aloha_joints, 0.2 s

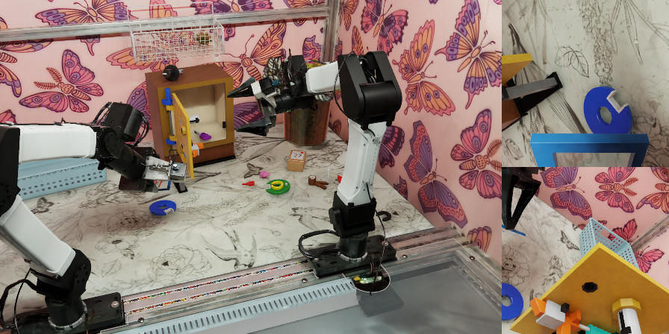R joints 2 87 62 -24 -78 -89, 317 -128 264, 10 98 -14, 77 1 64, 92. L joints -39 67 43 -26 3 81, 242 95 146, 47 -45 -76, -69 35 -63, 40. Camera -685 148 715, 82 -26 -51, -30 -95 0
[-0.677, 1.162, 0.753, -0.462, 0.048, 1.419, 0.42, 0.036, 1.521, 1.080, -0.421, -1.356, -1.547, 0.99]

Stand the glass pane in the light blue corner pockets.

[-0.673, 1.080, 0.694, -0.201, 0.216, 1.468, 0.00, 0.055, 1.372, 1.088, -0.621, -1.302, -1.303, 1.00]
